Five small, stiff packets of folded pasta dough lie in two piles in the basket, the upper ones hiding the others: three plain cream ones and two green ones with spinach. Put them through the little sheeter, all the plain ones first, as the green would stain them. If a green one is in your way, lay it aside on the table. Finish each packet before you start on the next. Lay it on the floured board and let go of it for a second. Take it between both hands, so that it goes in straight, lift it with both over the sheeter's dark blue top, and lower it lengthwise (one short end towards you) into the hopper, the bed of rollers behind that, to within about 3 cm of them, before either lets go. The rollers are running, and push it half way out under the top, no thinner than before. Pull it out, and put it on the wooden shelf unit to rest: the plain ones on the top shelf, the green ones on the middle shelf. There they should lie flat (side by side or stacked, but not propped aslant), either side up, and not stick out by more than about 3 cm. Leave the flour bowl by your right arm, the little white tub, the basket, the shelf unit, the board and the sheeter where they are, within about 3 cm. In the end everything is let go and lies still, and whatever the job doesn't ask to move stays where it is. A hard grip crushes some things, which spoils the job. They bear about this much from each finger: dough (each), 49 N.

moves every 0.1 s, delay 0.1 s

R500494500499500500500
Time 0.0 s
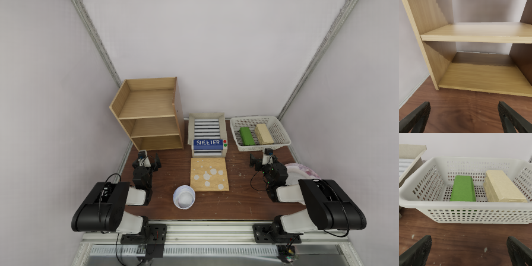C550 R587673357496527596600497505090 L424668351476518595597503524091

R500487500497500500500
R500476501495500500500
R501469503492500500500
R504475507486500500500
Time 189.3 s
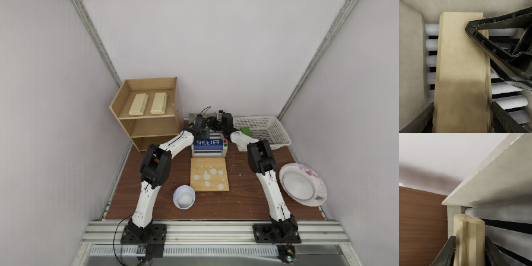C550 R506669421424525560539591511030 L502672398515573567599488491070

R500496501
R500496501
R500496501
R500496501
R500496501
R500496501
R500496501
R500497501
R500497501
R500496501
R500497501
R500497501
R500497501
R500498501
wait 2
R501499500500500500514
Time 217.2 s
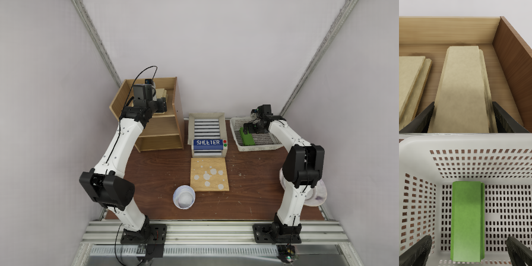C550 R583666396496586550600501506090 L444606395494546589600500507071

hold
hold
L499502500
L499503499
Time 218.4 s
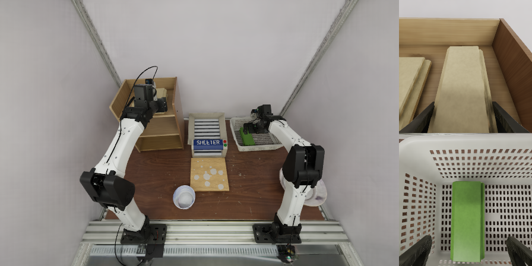C550 R583666396496586550600501506090 L444606395494545589600500507071

hold
hold
hold
hold
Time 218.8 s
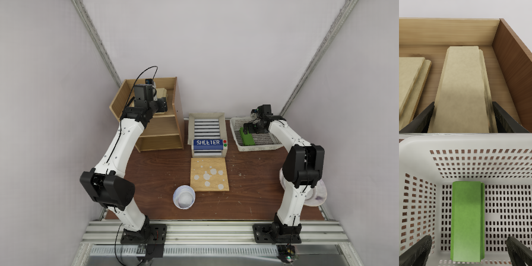C550 R583666396496586550600501506090 L444606395494545589600500507071

hold
hold
hold
hold
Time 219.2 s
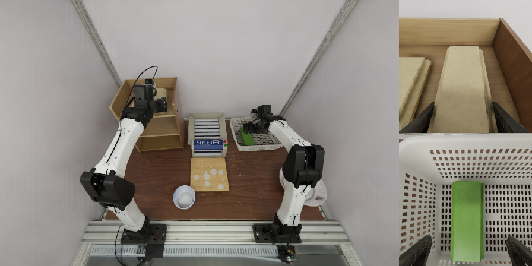C550 R583666396496586550600501506090 L444606395494545589600500507071

hold
hold
hold
hold
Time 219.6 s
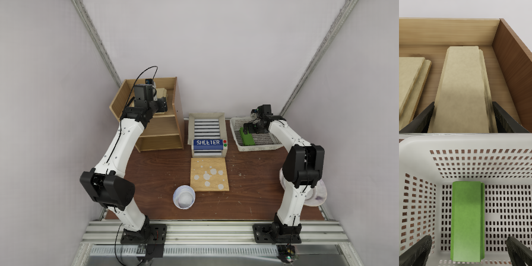C550 R583666396496586550600501506090 L444606395494545589600500507071

hold
hold
hold
hold
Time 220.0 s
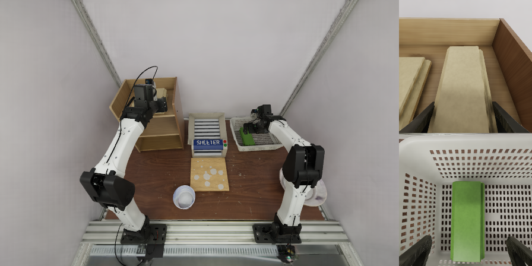C550 R583666396496586550600501506090 L444606395494545589600500507071

hold
hold
hold
hold
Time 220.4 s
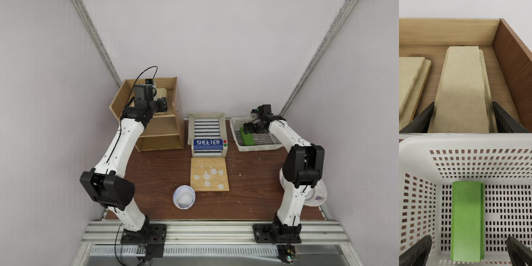C550 R583666396496586550600501506090 L444606395494545589600500507071

hold
hold
hold
hold
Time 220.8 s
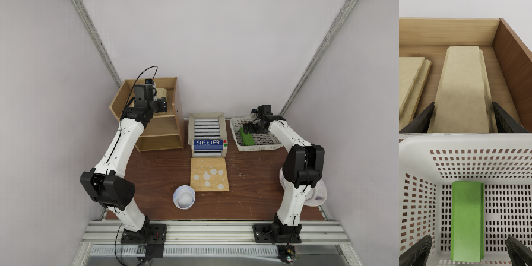C550 R583666396496586551600501506090 L444606395494545589600500507071

hold
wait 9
L500500499499500500518
L500501500499500500518
L500502499499501501512
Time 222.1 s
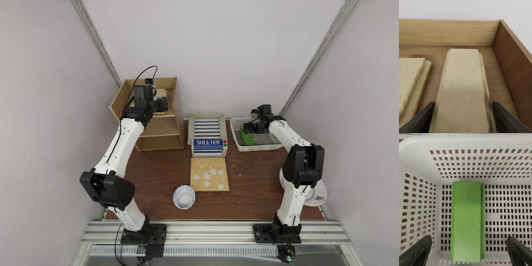C550 R583666396496586551600501506090 L444603395494542590600499507087

L500513499496500501500
L500522500493500501500
L500524501492501501500
R500504502 L500524501493500501500
